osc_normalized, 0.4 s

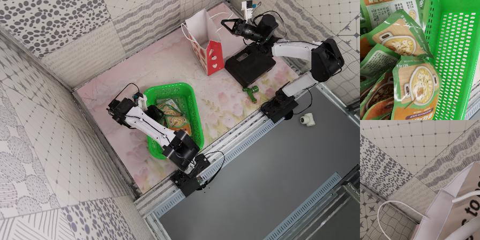R 430 -197 299, 84 53 7, 38 -49 -78, 3. L 273 291 185, 0 -59 -81, -21 -79 58, 40. Camera -15 389 1033, 24 -19 -95, -59 -81 1

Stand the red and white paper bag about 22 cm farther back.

[-0.084, -0.045, -0.015, -0.001, 0.014, 0.014, 0.00, -0.033, -0.050, -0.292, 0.008, 0.195, 0.002, 0.11]
